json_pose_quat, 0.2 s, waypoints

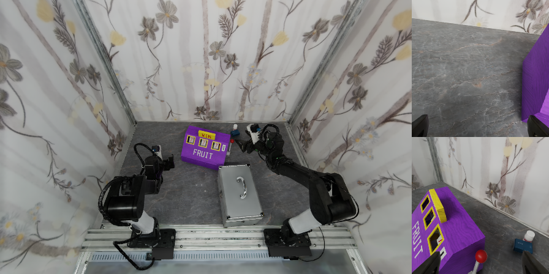R 430 -128 225, 75 63 -21, 65 -76 2, 81. L 389 301 93, 91 -6 -41, -1 -99 11, 97. Camera -127 73 901, 63 -1 -77, -1 -100 1
{"right": {"position": [0.430, -0.128, 0.225], "rotation": [0.211, -0.727, -0.274, -0.593], "gripper": 0.081}, "left": {"position": [0.389, 0.301, 0.093], "rotation": [0.051, 0.838, 0.027, 0.543], "gripper": 0.097}}

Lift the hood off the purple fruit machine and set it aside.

{"right": {"position": [0.447, -0.064, 0.232], "rotation": [0.273, -0.706, -0.374, -0.535], "gripper": 0.077}}
